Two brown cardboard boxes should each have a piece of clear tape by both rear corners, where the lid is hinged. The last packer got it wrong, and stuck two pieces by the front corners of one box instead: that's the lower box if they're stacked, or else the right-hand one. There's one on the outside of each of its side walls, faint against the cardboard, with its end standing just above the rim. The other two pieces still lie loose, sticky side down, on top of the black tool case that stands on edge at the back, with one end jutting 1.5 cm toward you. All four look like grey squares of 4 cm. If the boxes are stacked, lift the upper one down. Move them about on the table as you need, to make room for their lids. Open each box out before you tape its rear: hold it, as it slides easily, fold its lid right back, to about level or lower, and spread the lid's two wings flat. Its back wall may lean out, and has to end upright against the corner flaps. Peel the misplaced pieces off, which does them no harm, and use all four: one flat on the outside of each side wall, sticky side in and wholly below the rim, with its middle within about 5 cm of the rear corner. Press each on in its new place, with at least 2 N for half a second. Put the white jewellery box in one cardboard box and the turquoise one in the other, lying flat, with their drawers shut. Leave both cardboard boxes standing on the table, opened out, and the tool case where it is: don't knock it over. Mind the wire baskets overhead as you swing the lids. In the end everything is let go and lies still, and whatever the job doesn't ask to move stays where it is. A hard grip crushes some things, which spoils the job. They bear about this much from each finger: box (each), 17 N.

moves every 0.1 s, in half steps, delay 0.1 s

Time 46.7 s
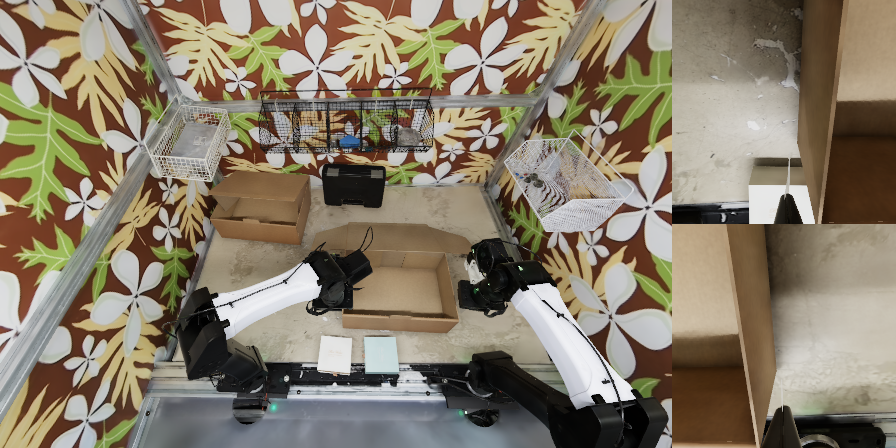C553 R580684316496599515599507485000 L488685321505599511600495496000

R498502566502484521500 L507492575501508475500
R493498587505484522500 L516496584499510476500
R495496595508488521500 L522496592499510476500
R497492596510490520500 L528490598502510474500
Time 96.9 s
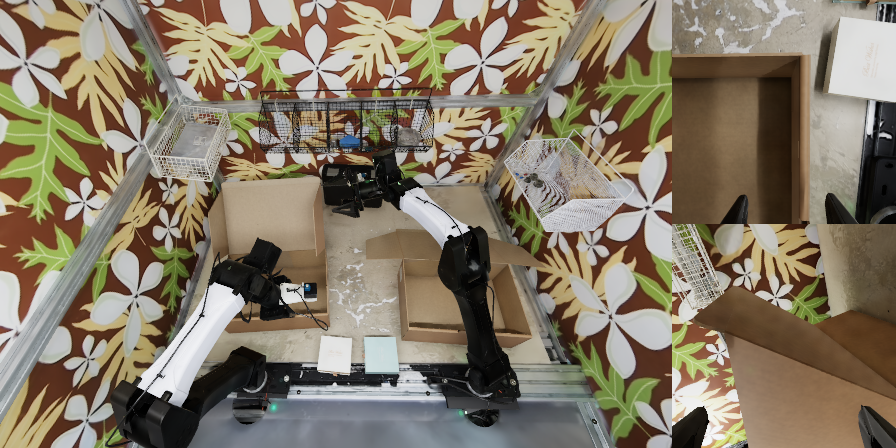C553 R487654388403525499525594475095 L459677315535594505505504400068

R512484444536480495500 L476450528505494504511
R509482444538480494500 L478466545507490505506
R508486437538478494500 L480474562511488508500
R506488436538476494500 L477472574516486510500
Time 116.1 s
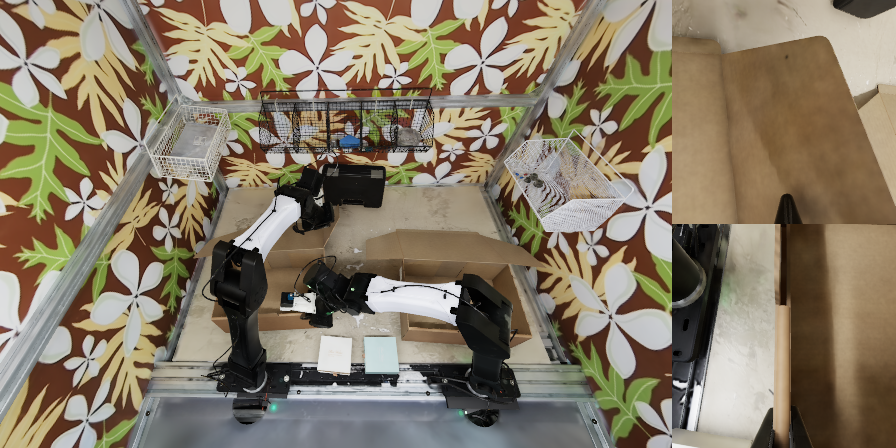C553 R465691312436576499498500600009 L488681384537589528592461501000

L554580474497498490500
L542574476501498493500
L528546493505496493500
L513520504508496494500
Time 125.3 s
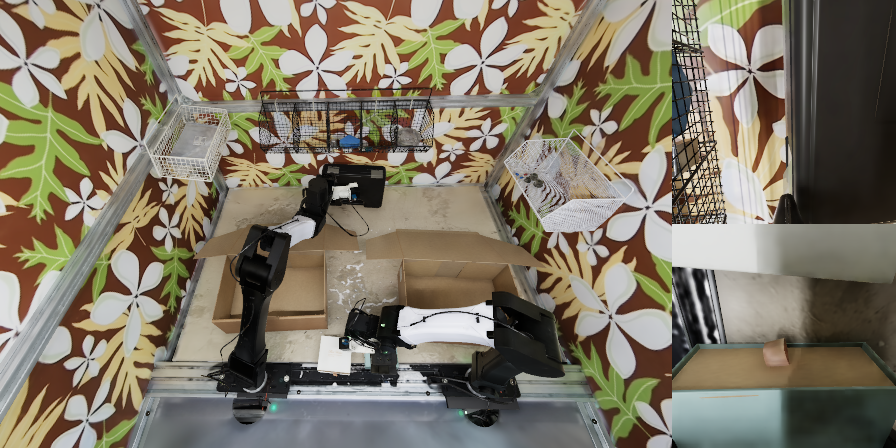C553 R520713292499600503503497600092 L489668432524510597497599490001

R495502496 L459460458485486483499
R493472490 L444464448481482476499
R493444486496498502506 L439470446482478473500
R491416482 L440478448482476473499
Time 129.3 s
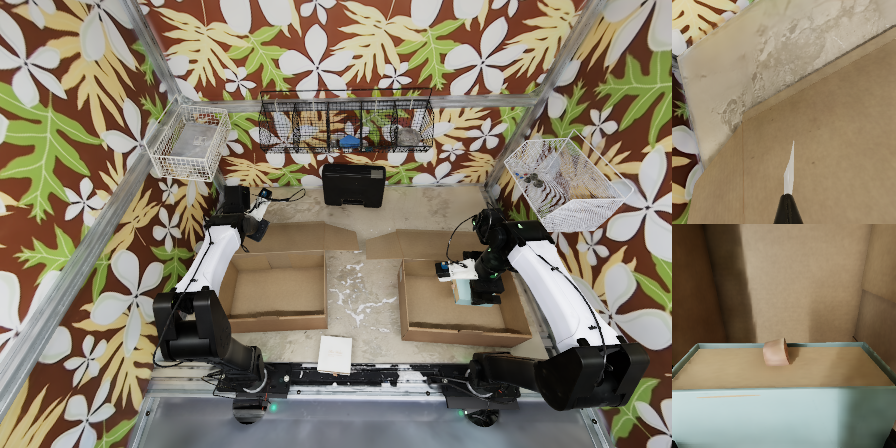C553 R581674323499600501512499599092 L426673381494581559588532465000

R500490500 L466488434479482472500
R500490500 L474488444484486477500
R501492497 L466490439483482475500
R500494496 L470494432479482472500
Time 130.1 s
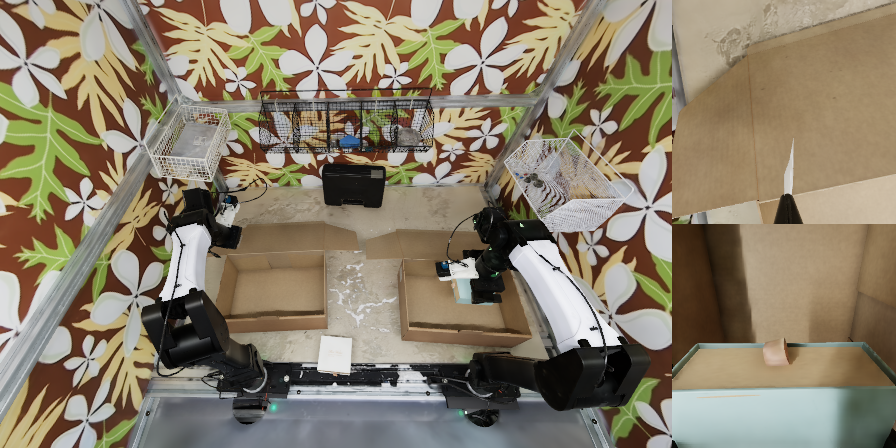C553 R581673323498600502510498599092 L410672366503590543598506482000

L478508444477486476500
L487510444477490476500
L485506445478488475500
L491504455484492481500
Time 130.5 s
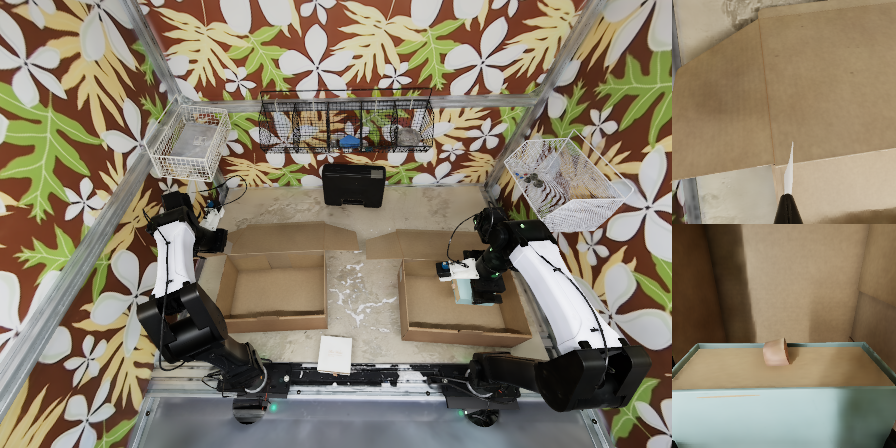C553 R581673323498600502510498599092 L404673361507593535599496491000

L501502459485496483500
L504500464487498484500
L499500467487496484500
L500500469488496486500
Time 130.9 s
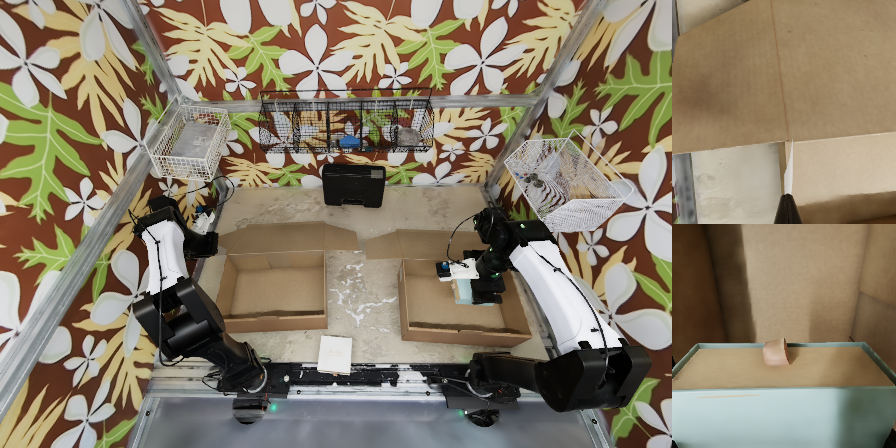C553 R581673323498600502510498599092 L400673357512595530599489497000

L505500470489498488500
L508500471489498488500
L506500472489498488500
L503500471489498488500
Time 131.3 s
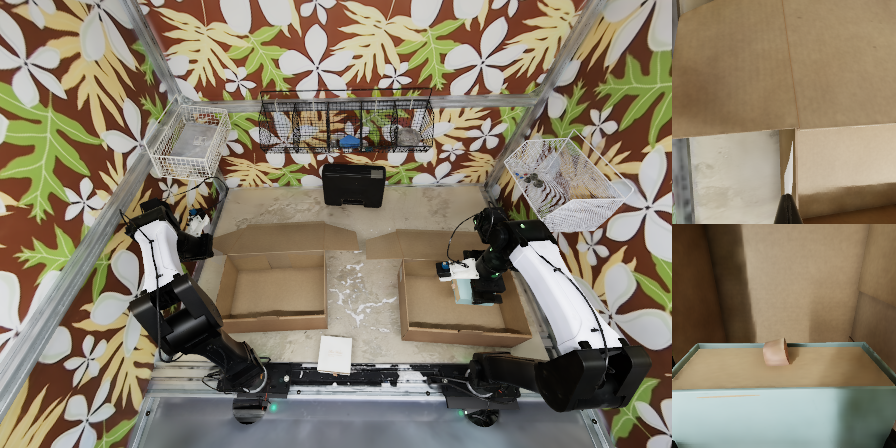C553 R581673323498600502510498599092 L397674354515595527599484501000

L508498476492500488500
L512498480494502492500
L517496485496504493500
L517496485497504495500
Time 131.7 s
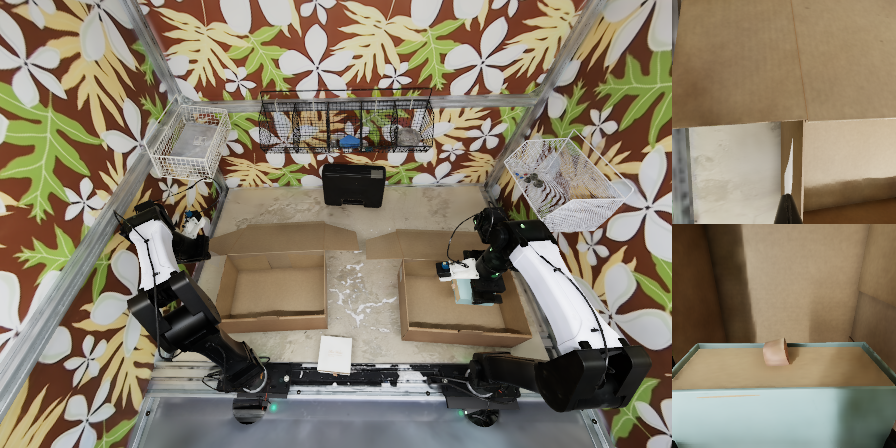C553 R581673323498600502510498599092 L396674353517595525598482503000

L518496486497502495500
L518496486497502495500
L514496488
L511496490
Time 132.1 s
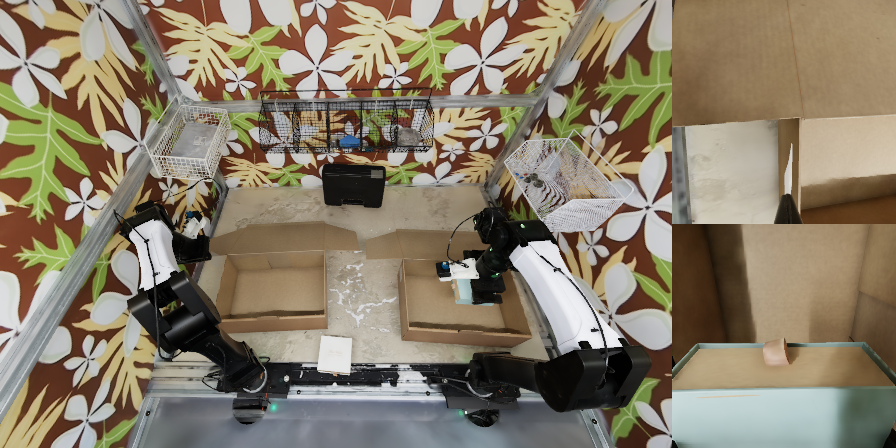C553 R581673323498600502510498599092 L397674353518595524598481502000

L508496494
L506496495
L503496496
L503496496
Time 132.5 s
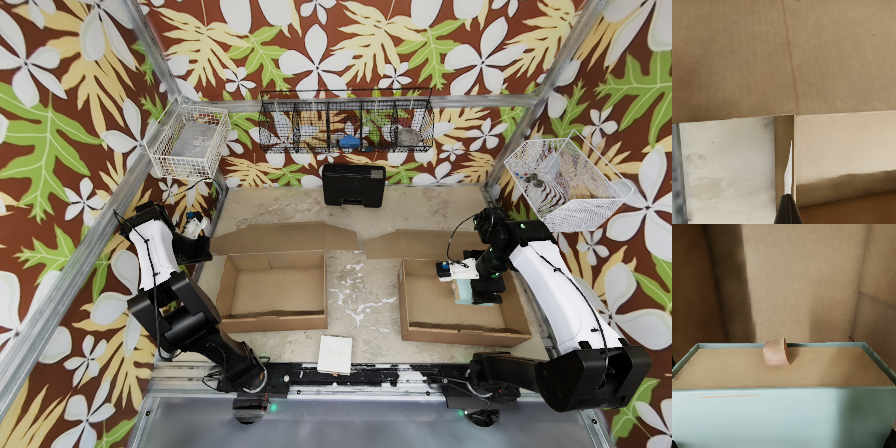C553 R581673323498600502510498599091 L398674352519595524598480502000

hold
hold
L502504499
L500504500
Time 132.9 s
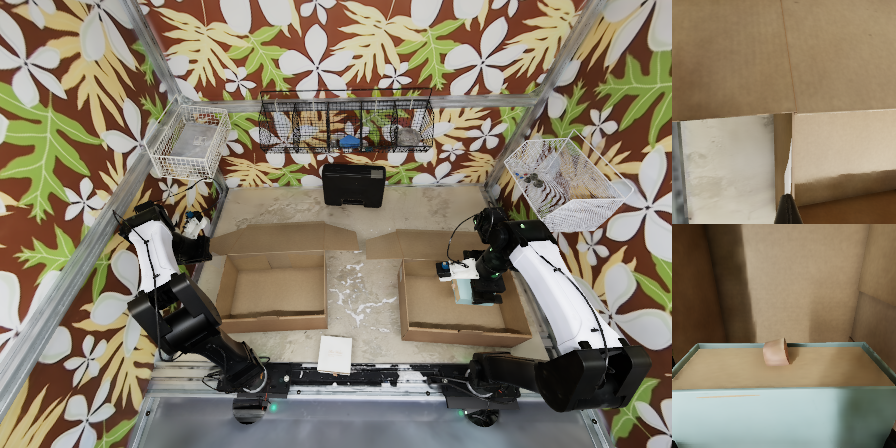C553 R581673322498600502510498599091 L398673352519595524598480502000

hold
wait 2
R500530500 L496526500493502495500
R500560500 L491550500486502489500
R499574503 L487566502481504485500
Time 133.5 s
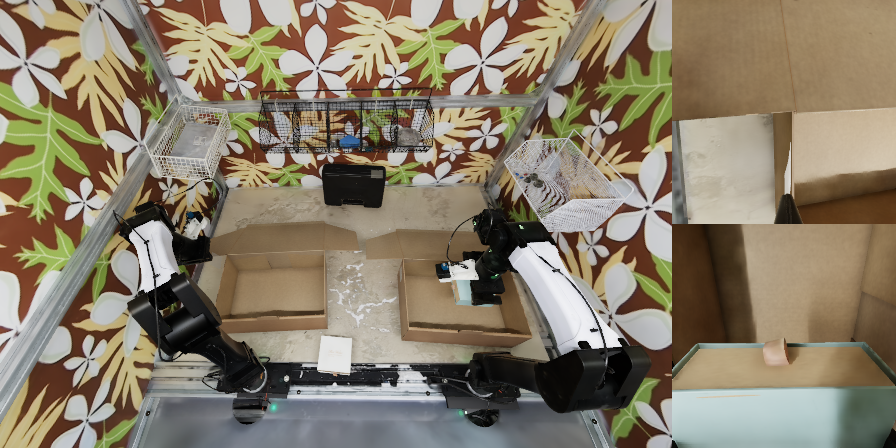C553 R581676321499600501510499599091 L398674352519595524598480501000

R498578514 L486578503479502486500
R497578521511500499500 L487574505483502489500
R498576523511500499500 L490562507489502492500
R497576524511500499500 L490558512494500496500
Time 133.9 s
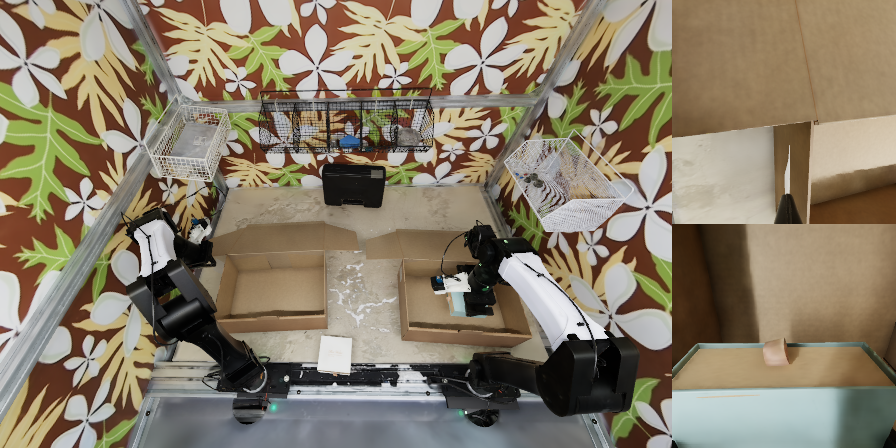C553 R581690319499600497510503599091 L397684352526595514596473502000

R497576529512500501500 L494558514
R498576526509498500500 L495556516498500501500
R497574524509498500500 L495542516
R497568524509498500500 L494528514
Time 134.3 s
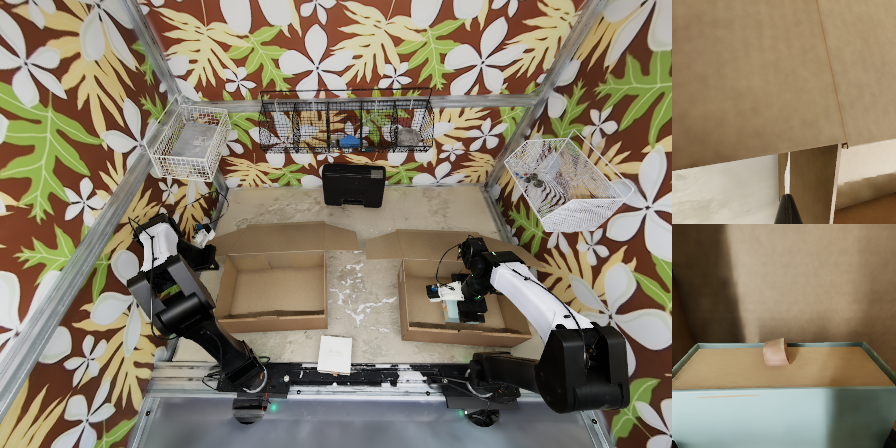C553 R581704319499600499511501599091 L397691352527595513596472502000

R497556524509498500500 L503520510498498496500
R497546524506500499500 L513518507497498490500
R496526522506500499500 L523518506497498486500
R497514517 L530516505495498482500
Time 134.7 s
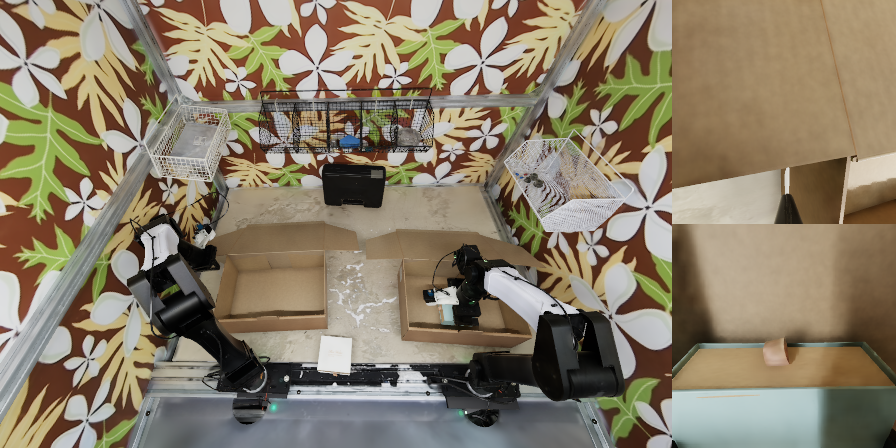C553 R581711320499600500511500599091 L397691353528595514596472502000

R497506513504498500514 L525518505495498485500
R498506505 L517516503494498488500
R499504503 L512516501494498492500
R500504500 L511516499494498492500
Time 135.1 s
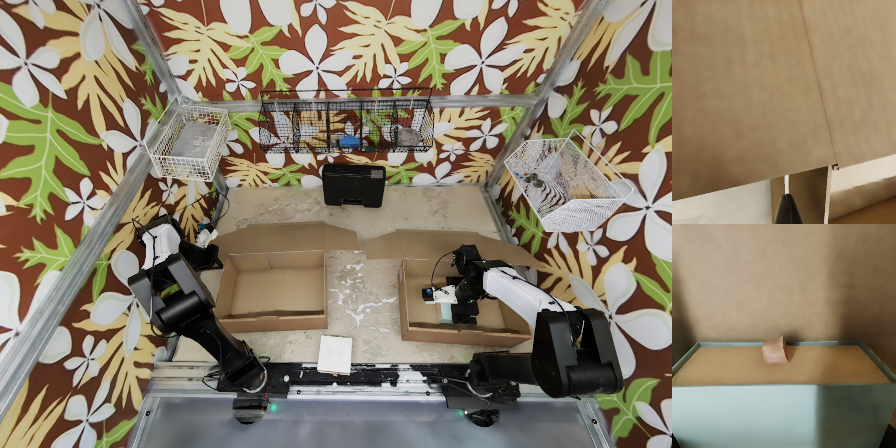C553 R581712322499600503511497599094 L399691354532594515595468501000

L509516500492498493500
L509516500493498495500
L506514499493500495500
L504508500
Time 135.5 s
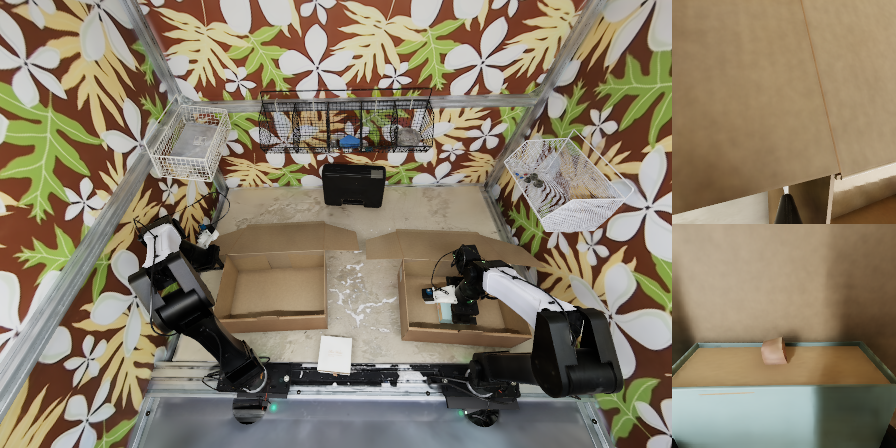C553 R581712322499600503511497599094 L400693354534593513594466502000

R499478498 L497504499499500503514
R499456498 L490502498499500507512
R500426500 L489500501500500509508
R501404502 L491500500500500509500
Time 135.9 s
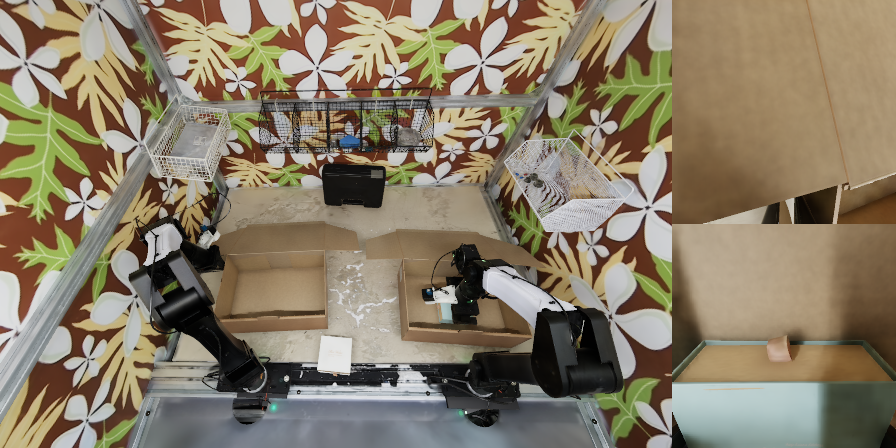C553 R580710322499600502510498599094 L400694354534593512594465503012

R502398495 L490500498502500508500
R502400486 L488486499504500512500
R503402479493500499500 L488470499506500517500
R502402477493500499500 L488456499508498521500
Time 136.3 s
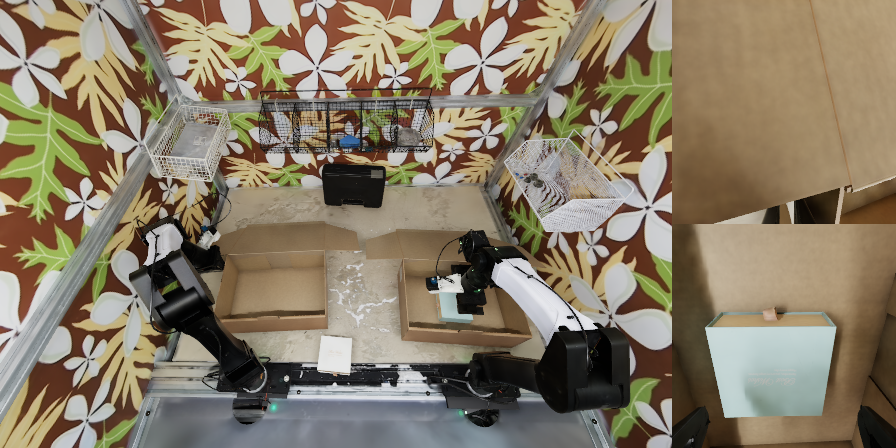C553 R580695325498600506510494599094 L400694354534593512594466504012

R503406476493500499500 L489446501512498523500
R502414474493500499500 L488444499512498523500
R502426474493500499500 L488450499511498521500
R503438476493500499500 L487458497508498521500
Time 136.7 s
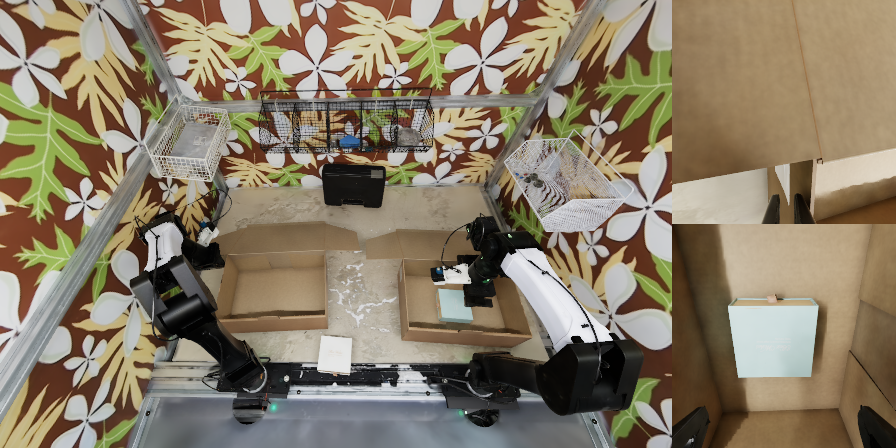C553 R580681325498600505510495599094 L400689354528595515596472503012

R503448479493500499500 L488462499507498519500
R503464483 L488468499508498516500
R502478486 L491466500513498520520
R503490487 L493464499517496525520
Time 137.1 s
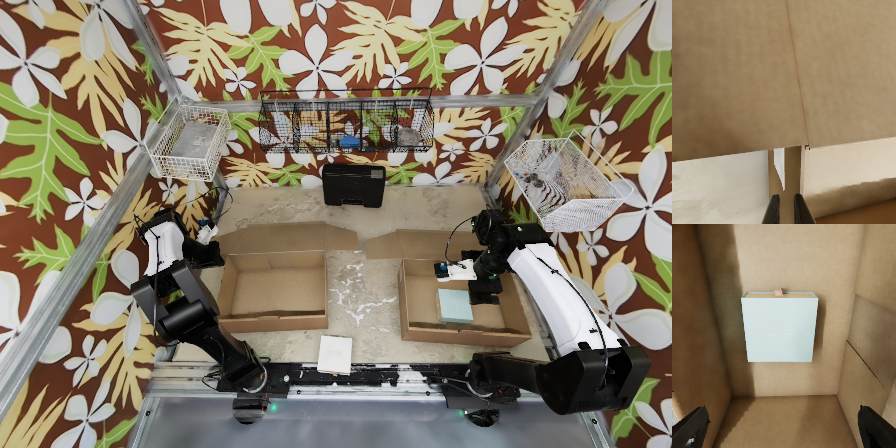C553 R580675323498600503511497599094 L401686354524596517597476503021

R503490492 L496464500519496528511
R502490495 L491464505522496529500
R502490495 L485472510519496524500
R501490497 L486480512520496530500
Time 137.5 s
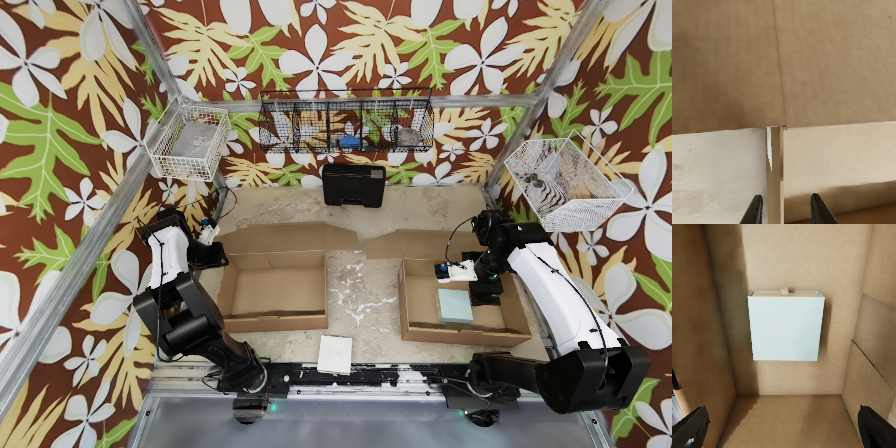C553 R580674322498600502510498599094 L403683352516596522598483502032

R502494499 L488484513524496539500
R502496499 L490484512524496537500
L480474517523496531500
L469474523518494522500
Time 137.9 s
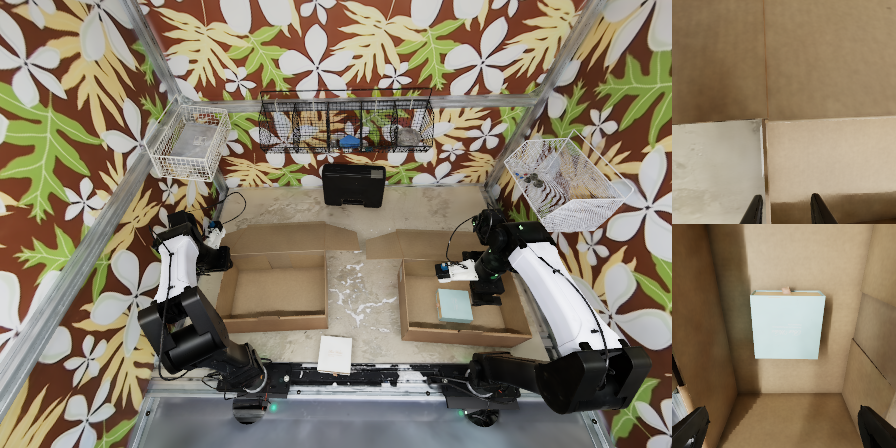C553 R580674322498600502510499599094 L406683351506596527600493501032

L472480519514494518500
L475482513512496514500
L477482512511496512500
L482484509510498511500
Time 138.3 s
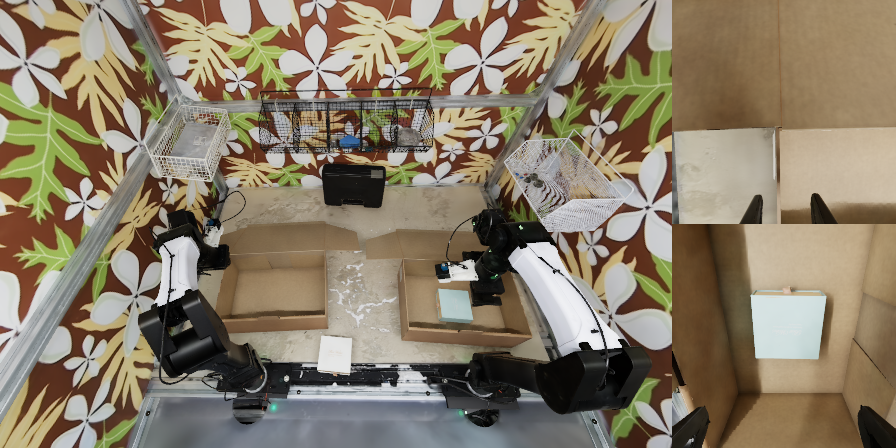C553 R580674322498600502510499599094 L404683352503595530600497502032

L490486507508500507500
L495492503
hold
hold
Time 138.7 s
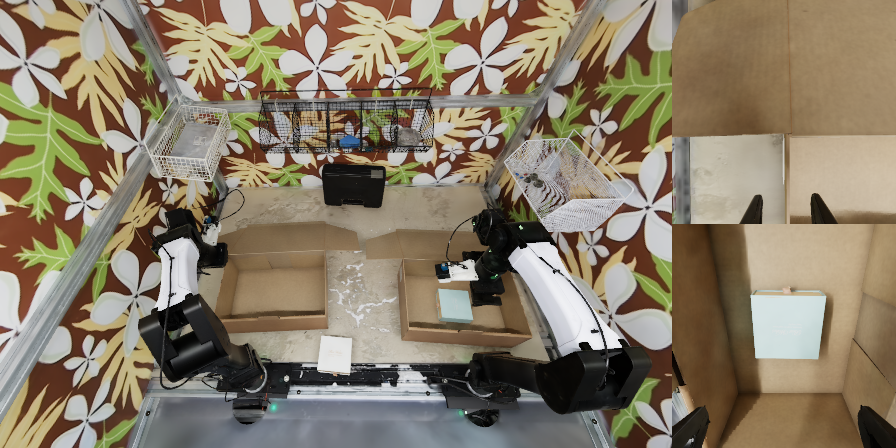C553 R580674322498600502510499599094 L403680354499594534600500502032

hold
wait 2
R485494528513500498476 L499518498
R469488554524498499476 L498534501
R456484576533500499487 L498548501
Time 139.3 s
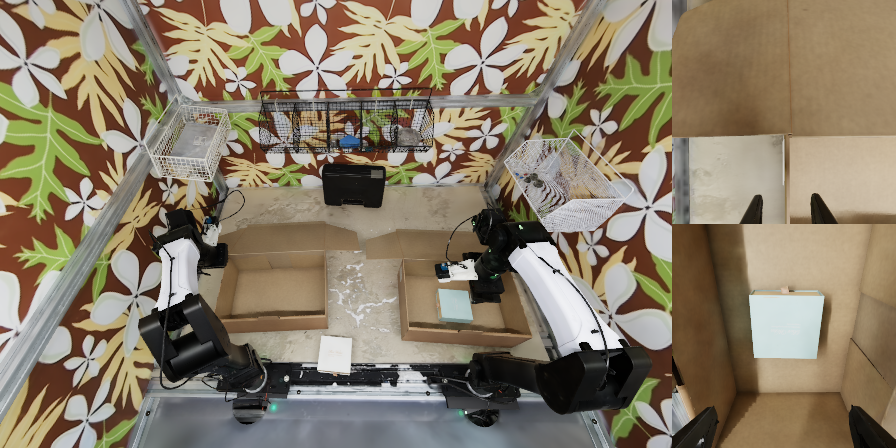C553 R579673324499600505508495600071 L403683353500594533600500502032

R467490564527504500500 L494532505
R466492569527506500500 L492532511
R463492577529506499500 L491536513
R454488591533504499500 L494550510
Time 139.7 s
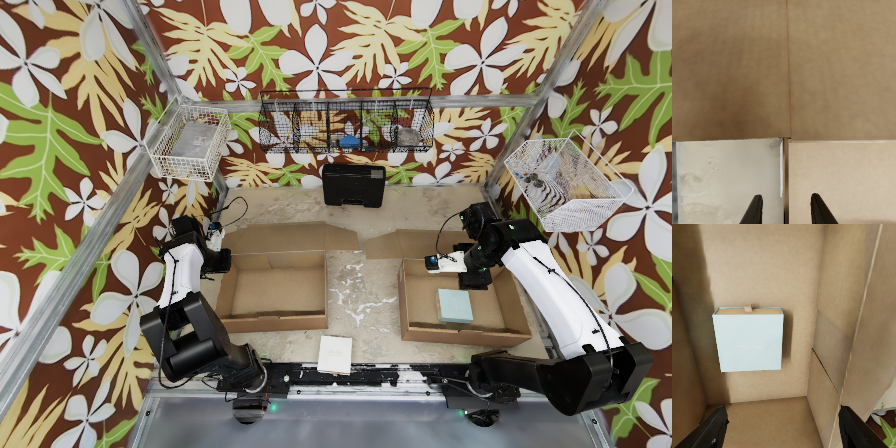C553 R573670333500598519506481598070 L403688353499594534600500502032

R466490574527506500500 L493540508
R467488575530506501500 L492542511
R462486580534506501500 L490546512
R452482594538504501500 L493556508
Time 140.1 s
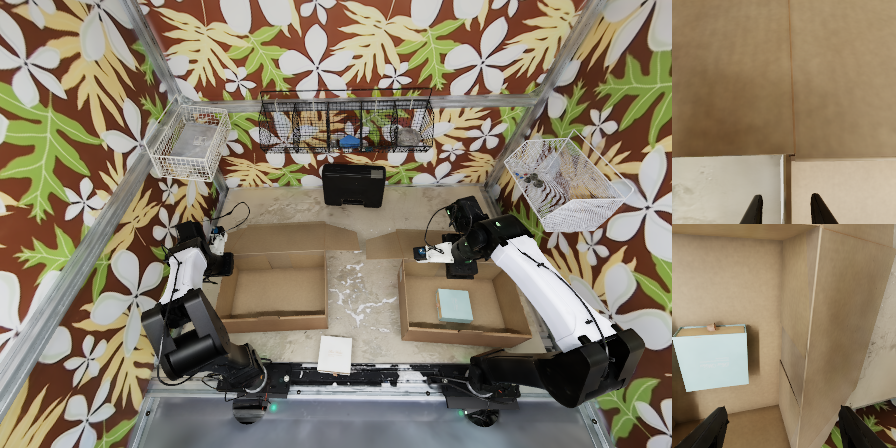C553 R568669341500596529505471596070 L403693353499594534600500502032

R461486578530506502500 L494546505
R461484583532506502500 L493526508
R460480585535506502500 L492512511
R451478597541504501500 L493508508
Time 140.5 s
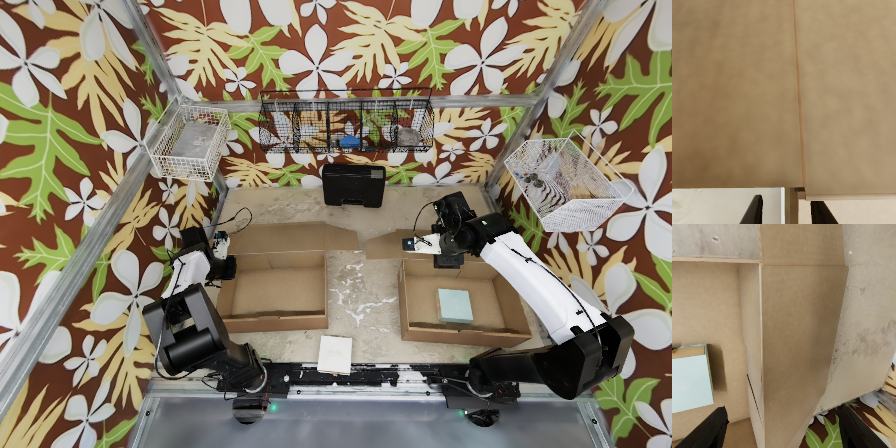C553 R562668351501590543504457590070 L403699353499594534600500502032

R460482581533504503500 L496510505
R460478584535506502500 L496512502
R455474588538506503500 L496512502
R447470599542504503500 L496510502
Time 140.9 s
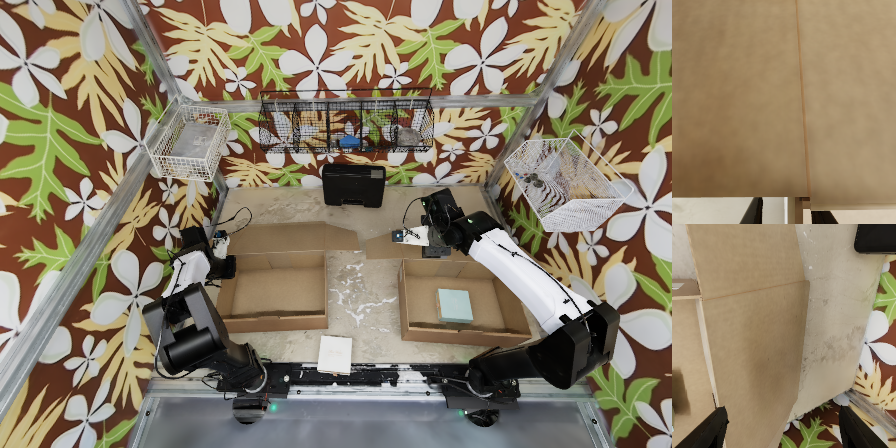C553 R557666360501585553503447585070 L402699354499594534600500502032

R458476580536504504500 L498504501
R460472584537504506500 L498498501500500500474
R455468588540504504500 L499498503500500500474
R445468600545502504500 L499498503500500500488
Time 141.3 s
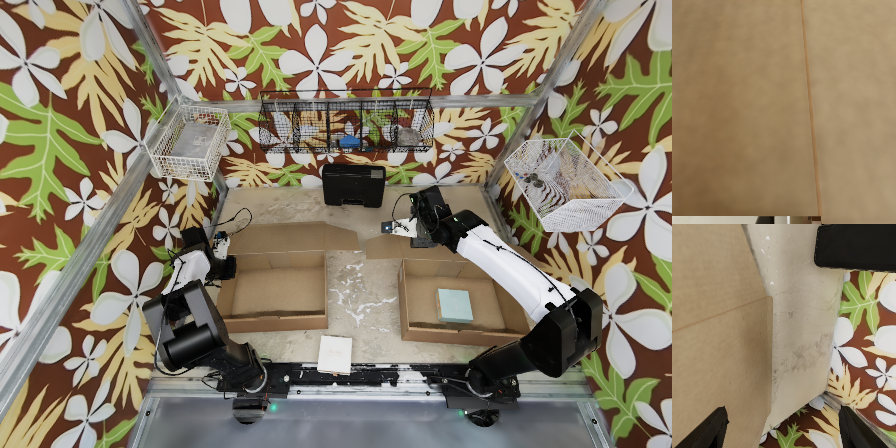C553 R550664372502575566503434575070 L402700354499594533600500502005

R455474579536502504500
R456468581538502503500
R454460586542502503500
R444456598547500503500 L501498502500500500507
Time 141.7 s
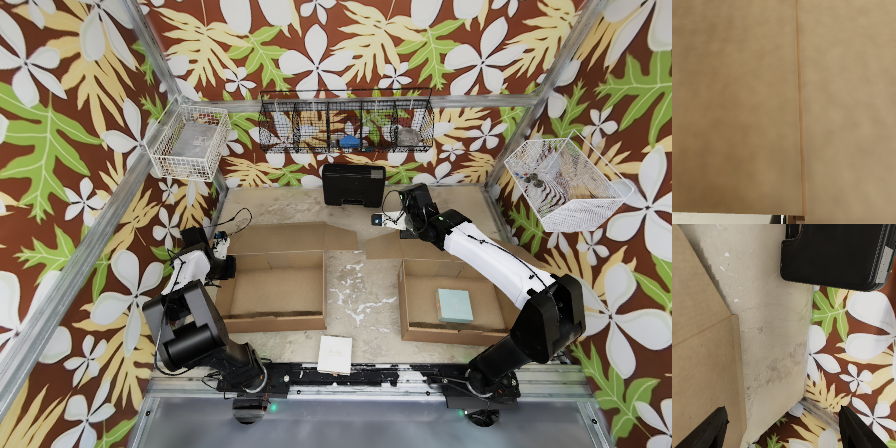C553 R545664380502567574502426567070 L402700354499594533600500502005

R454466577538500503500
R455464579540500504500
R452458583543500505500
R443454594547500505500
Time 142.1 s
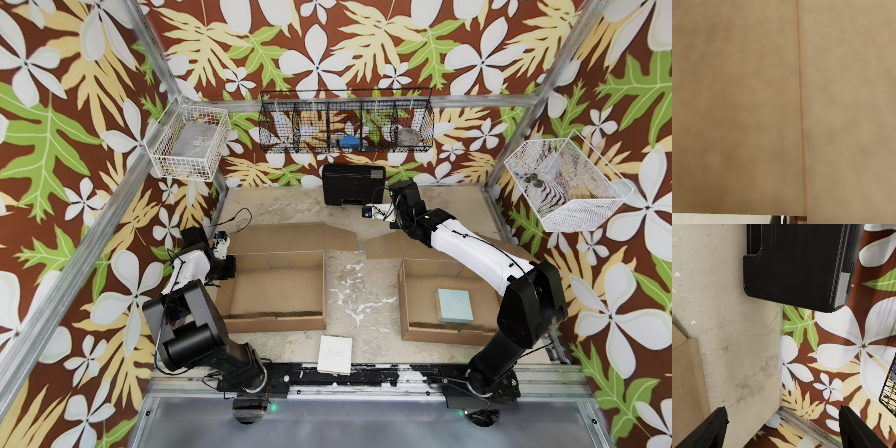C553 R538662392501554584500416554070 L402700354499594533600501502005

R453460576539500505500
R454458573540500504500
R454452577543502505500
R444450589548502507500
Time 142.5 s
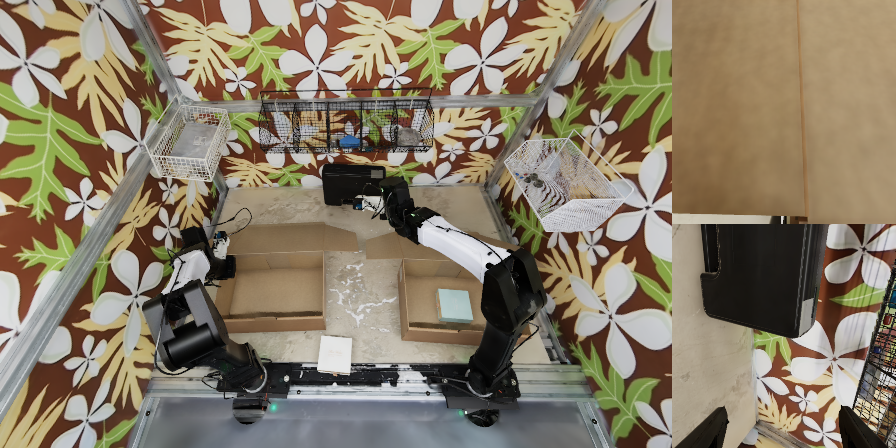C553 R532659403501542591498409542070 L402700354499594533600501502005

R454462568539500505500
R471470540528500506500
R487468518522502507500
R491466513518502509500
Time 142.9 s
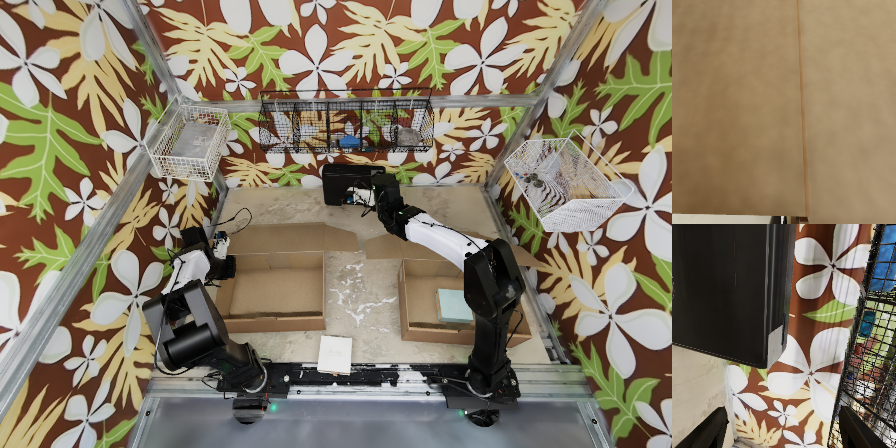C553 R528659410500533595497406533070 L402700354499594533600501502005

R490472512515502508500
R491476509513502507500 L500498500500500500521
R491482509512502505500 L500498500500500500521
R492490506507500505500 L500500500500500500512
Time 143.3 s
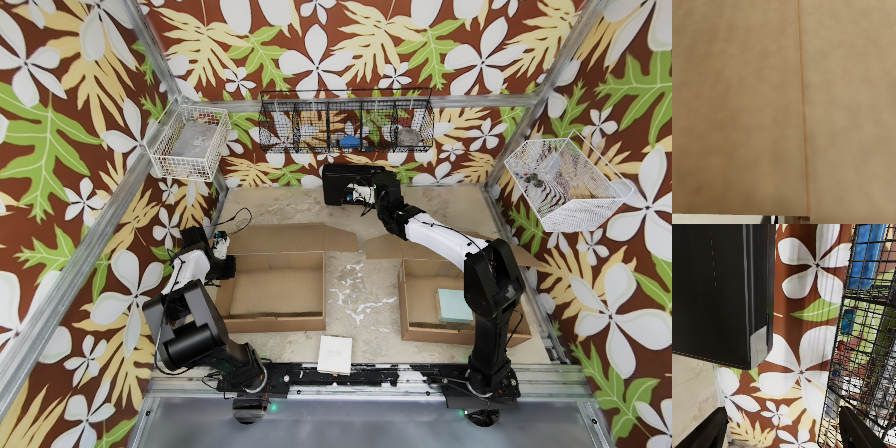C553 R527655411500527596499404527070 L402700354499594533600501502025

R496498505
hold
hold
L501472493502500499500
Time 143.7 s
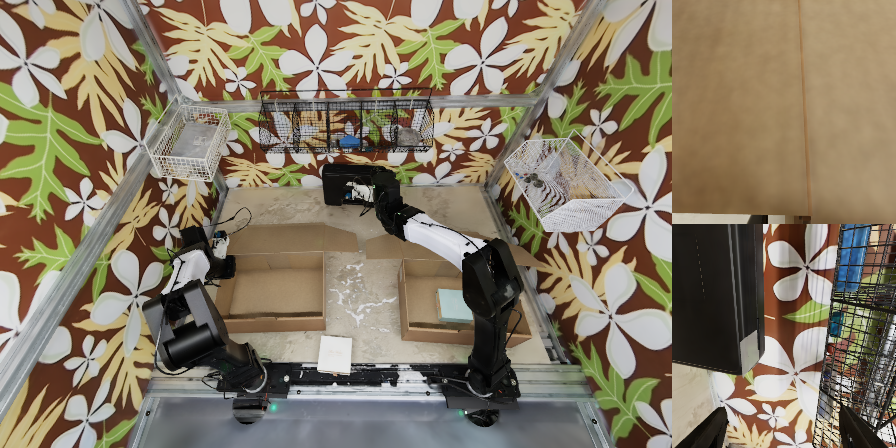C553 R526654412500525597500403525070 L402700354498594533600501502025

L503442489504500500500
L503414487509500500500
L501420488510500502500
L496420479507500501500
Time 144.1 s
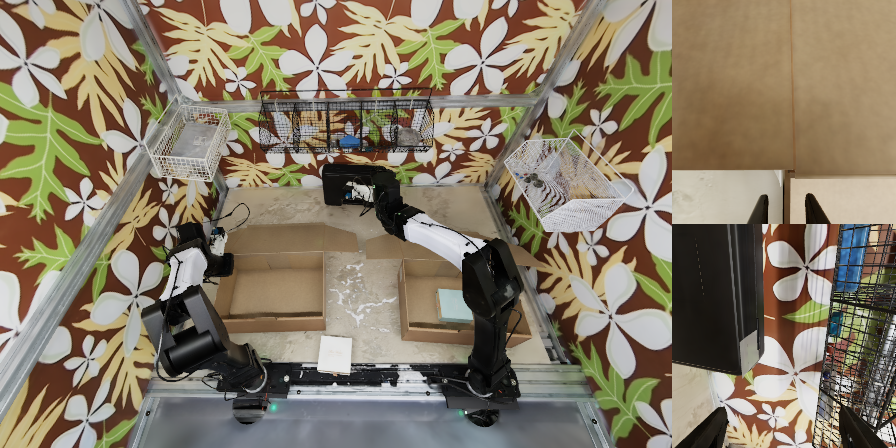C553 R526654412500525597500403525070 L402692354499593536600501502025

L495426469502500499500
L492420466502500499500
L495434473
L487454466497500499500
